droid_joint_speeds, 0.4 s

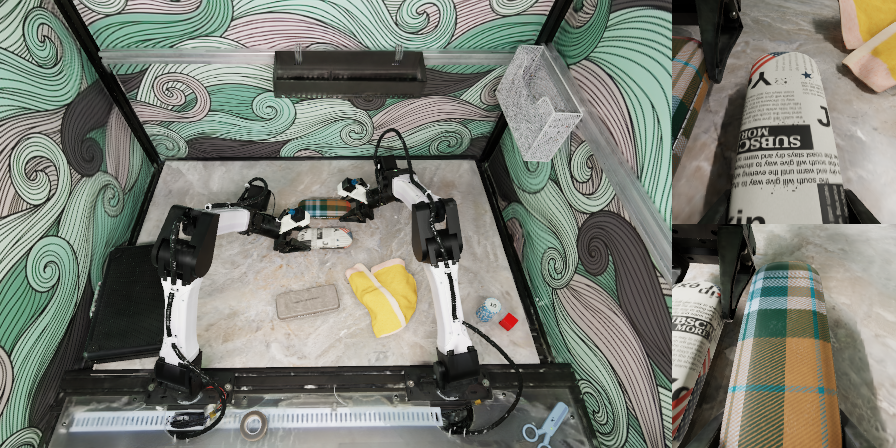R joints 11 148 119 -46 -58 -74, 494 -64 42, -2 86 -51, 100 4 3, 60. L joints -15 129 79 -17 56 62, 401 42 27, -2 -86 -50, -100 2 0, 60. Camera -162 -30 933, 56 -1 -83, -2 -100 1

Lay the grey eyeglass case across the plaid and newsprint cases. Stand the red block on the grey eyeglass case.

[0.00, 0.01, 0.01, -0.02, 0.00, -0.02, 0.15, 0.00, 0.01, 0.02, -0.03, 0.01, 0.03, 0.16]
